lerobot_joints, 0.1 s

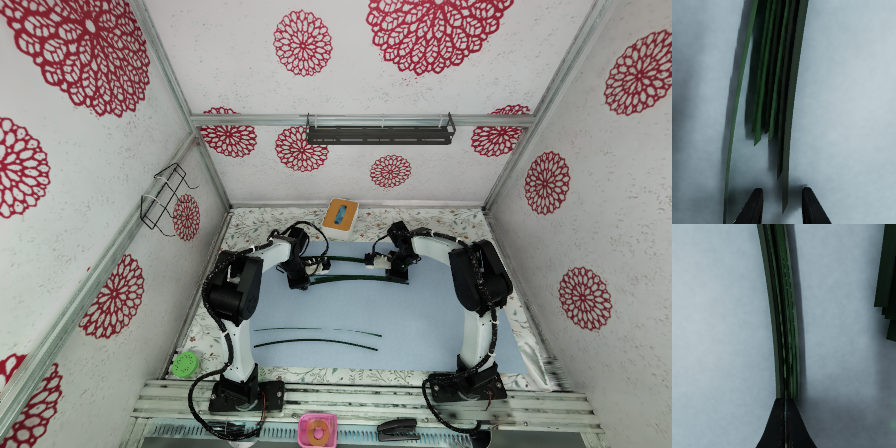R joints 19 114 75 -46 -13 -58, 348 -142 25, 4 25 -97, 98 -20 -1, 0. L joints -18 114 74 -46 8 57, 339 163 18, 2 -16 -99, -97 -23 2, 27. Camera -155 46 901, 66 -1 -75, -4 -100 -2
{"right_j1.pos": 18.6, "right_j2.pos": 113.8, "right_j3.pos": 74.8, "right_j4.pos": -46.4, "right_j5.pos": -13.4, "right_j6.pos": -58.4, "right_grip.pos": 0, "left_j1.pos": -17.9, "left_j2.pos": 114.2, "left_j3.pos": 73.7, "left_j4.pos": -46.2, "left_j5.pos": 8.5, "left_j6.pos": 57.1, "left_grip.pos": 29}

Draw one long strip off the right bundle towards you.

{"right_j1.pos": 18.6, "right_j2.pos": 113.8, "right_j3.pos": 74.8, "right_j4.pos": -46.4, "right_j5.pos": -13.4, "right_j6.pos": -58.4, "right_grip.pos": 0, "left_j1.pos": -17.9, "left_j2.pos": 114.2, "left_j3.pos": 73.8, "left_j4.pos": -46.4, "left_j5.pos": 8.6, "left_j6.pos": 57.1, "left_grip.pos": 25}
